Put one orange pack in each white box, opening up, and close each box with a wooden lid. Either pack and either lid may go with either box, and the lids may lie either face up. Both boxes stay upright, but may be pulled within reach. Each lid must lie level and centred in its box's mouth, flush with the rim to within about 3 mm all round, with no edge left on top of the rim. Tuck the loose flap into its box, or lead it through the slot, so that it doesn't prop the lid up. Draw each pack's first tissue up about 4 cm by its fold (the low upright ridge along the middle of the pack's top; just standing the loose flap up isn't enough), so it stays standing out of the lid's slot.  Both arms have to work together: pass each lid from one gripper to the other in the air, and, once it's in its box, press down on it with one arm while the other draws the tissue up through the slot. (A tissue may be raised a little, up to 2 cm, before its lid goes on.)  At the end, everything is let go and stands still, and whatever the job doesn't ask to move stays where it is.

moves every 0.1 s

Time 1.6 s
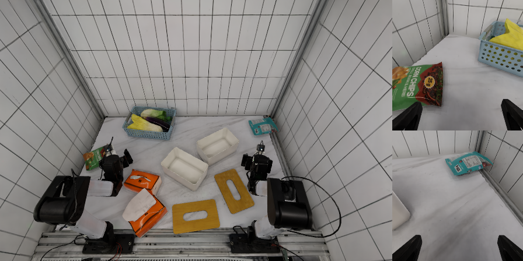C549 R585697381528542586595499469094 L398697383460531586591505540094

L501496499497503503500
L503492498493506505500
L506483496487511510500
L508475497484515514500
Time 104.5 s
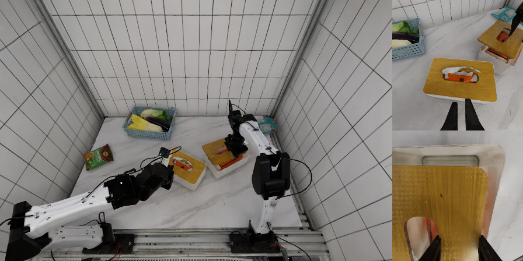C549 R553689376498600505543505410044 L477664344530555578591508459005

R504500493497500499490
R503499494
R502499495
R501499497
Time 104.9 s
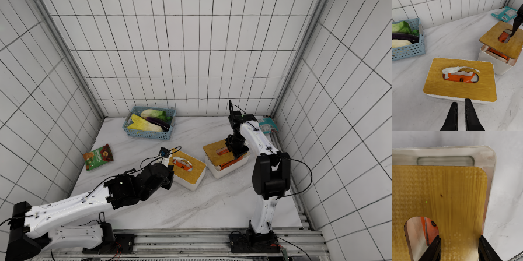C549 R554689375499600502543503410044 L477664344530555578591508459005

hold
hold
hold
hold
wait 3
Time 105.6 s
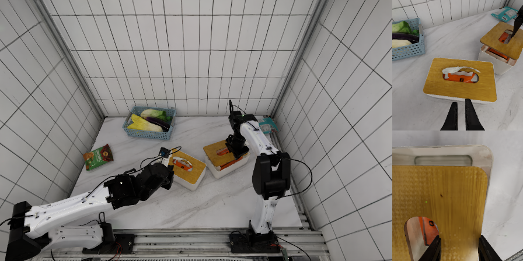C549 R555689374499600502543502410044 L477664344530555578591508459005

hold
hold
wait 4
R501503501
R504505501499499499490
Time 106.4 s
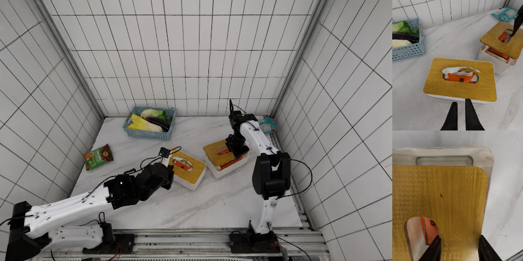C549 R555689374499600502543502410044 L477664344530555578591508459005

R503505501
R502508501
R501510501
R501513501
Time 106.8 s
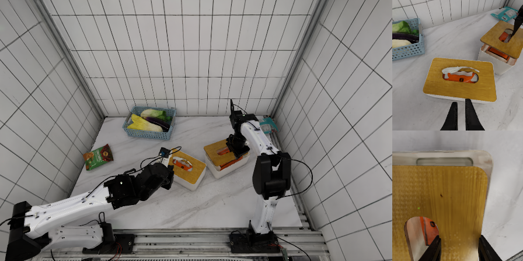C549 R555689375499600503544503410044 L477664344530555578591508459005

R501516500
R501516499
R502514498
R502511498
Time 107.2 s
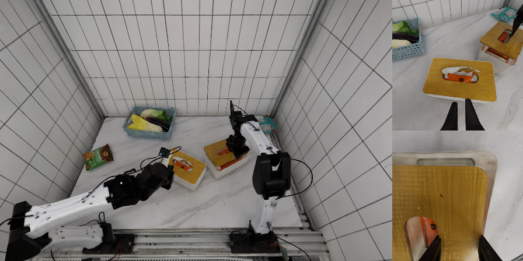C549 R555690375499600503544503410044 L477664344530555578591508459005

R502511498
R501511498
R501511497
R501510497
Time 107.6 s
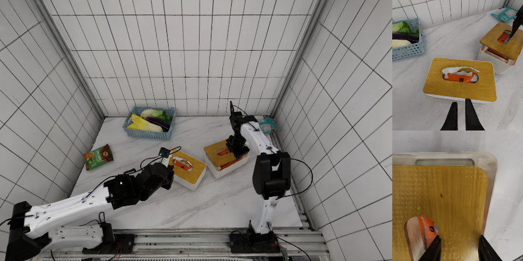C549 R555691375500600503544503410044 L477664344530555578591508459005

R500507498
R500505500
R500504499
R500504498
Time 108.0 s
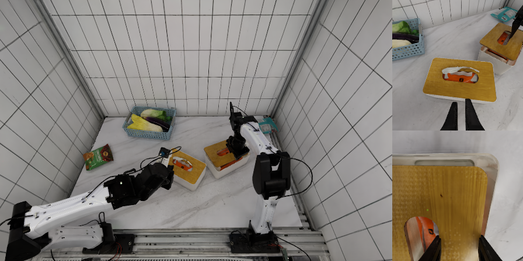C549 R556692375500600503544503410044 L477664344530555578591508459005

R500500500500500500490
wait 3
R501501498
R503501495
R504501492
R505500489
R505499489
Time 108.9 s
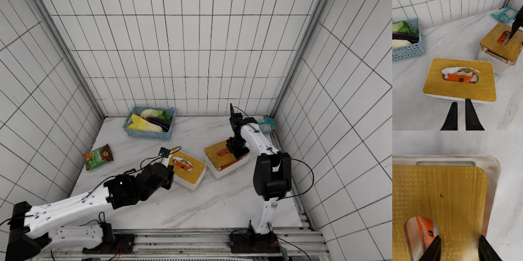C549 R556693375500600505545505411044 L477664344530555578591508459005

R504498490
R504498490497501500490
R503498490497501500490
R503498490497502500490
R503498490497502500490
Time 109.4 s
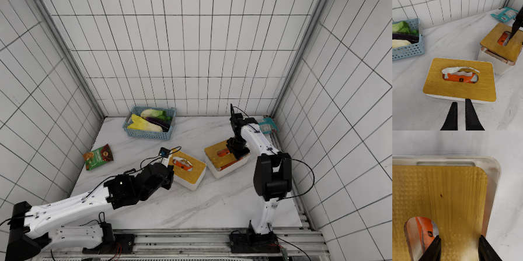C549 R556693375500600506545505411044 L477664344530555578591508459005

R503498490497502500490
R503498491497501500490
R501498492
R500498493
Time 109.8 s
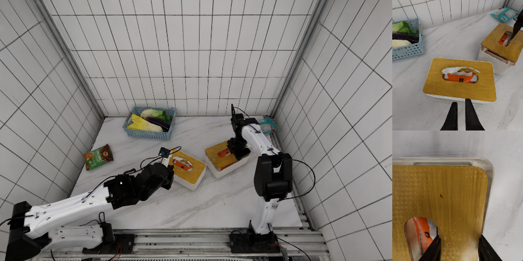C549 R557693375500600505545504411044 L477664344530555578591508459005

R500498494
R501498493
R501498492
R501498497
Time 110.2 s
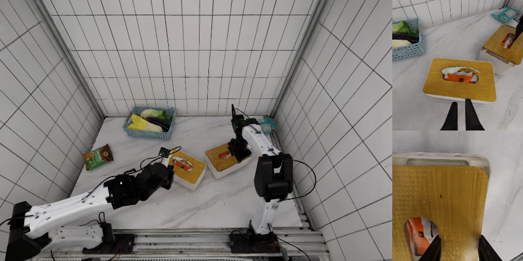C549 R558693371501600501544500410044 L477664344530555578591508459005

R500497499
R500497503503500501490
R499497505504500501490
R498497506504499501490
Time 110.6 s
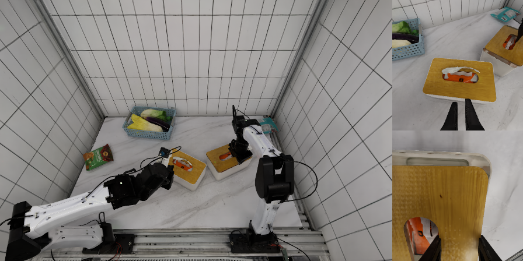C549 R559693369501600500544499410044 L477664344530555578591508459005

R498497507504499501490
R497497508504499501490
R497498508504499501490
R497498508504499501490
R497498508504499501490
R498498508504499501490
R498498508504499501490
R498498508504500501490
R498498508504500501490
R498498507503499501490
R498498506503499501490
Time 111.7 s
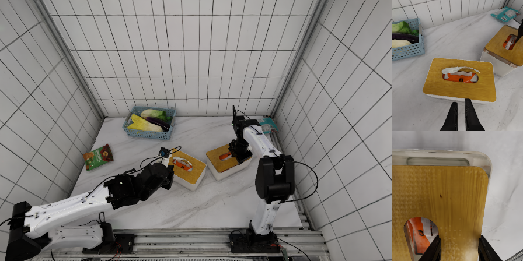C549 R558693370501600500544500410044 L477664344530555578591508459005

R499498505
R499498504
R499498503
R500498502
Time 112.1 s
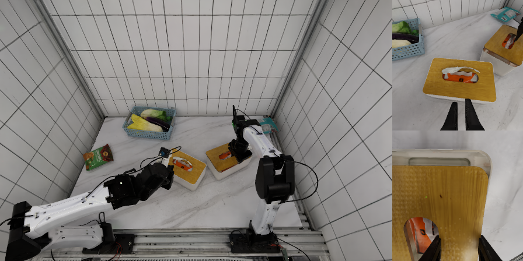C549 R558693371500600502544502410044 L477664344530555578591508459005

hold
hold
hold
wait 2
R500499499500501500514
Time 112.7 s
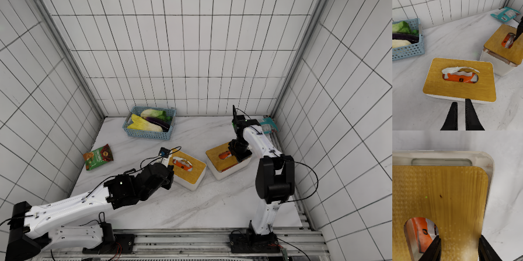C549 R558692371500600504545503411044 L477664344530555578591508459005

R500499499499501500512
R500499499499501500511
hold
hold
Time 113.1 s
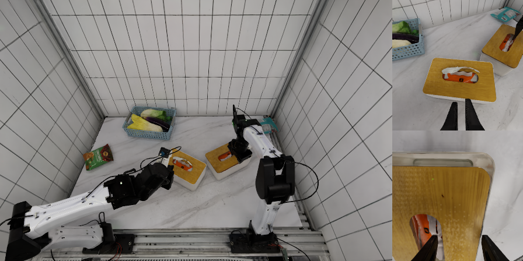C549 R558692372500600504545504411055 L477664344530555578591508459005

R501501498
R502504497498500500507
R503506497498500500507
R505508497499500500510
